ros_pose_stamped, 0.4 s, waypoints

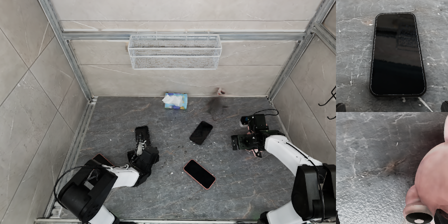R 367 -290 85, 43 0 -90, 6 -100 3, 91. L 342 201 43, 80 17 -58, 20 -98 0, 91. Camera -108 68 899, 63 1 -77, 1 -100 0
right_pose: {position: {x: 0.3673, y: -0.2898, z: 0.0849}, orientation: {x: 0.974, y: 0.034, z: 0.222, w: 0.009}}
right_gripper: {position: 0.0914}
left_pose: {position: {x: 0.3416, y: 0.2008, z: 0.0434}, orientation: {x: -0.885, y: -0.090, z: -0.454, w: 0.049}}
left_gripper: {position: 0.0914}

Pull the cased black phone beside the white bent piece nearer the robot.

right_pose: {position: {x: 0.3645, y: -0.2880, z: 0.0839}, orientation: {x: 0.979, y: 0.026, z: 0.204, w: -0.003}}
left_pose: {position: {x: 0.3740, y: 0.2023, z: 0.0311}, orientation: {x: -0.885, y: -0.084, z: -0.455, w: 0.050}}
